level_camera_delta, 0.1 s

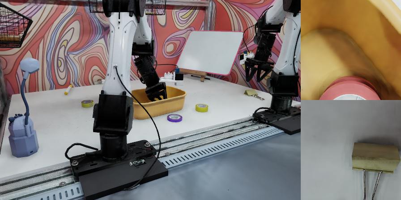R 463 237 985, -15 99 6, 94 12 33, 57. L 52 293 818, 45 89 -3, -9 1 -100, 53. Camera 320, 0 32 95, 100 0 0

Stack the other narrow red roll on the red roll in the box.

R500500500500500500499 L500500500500500500513
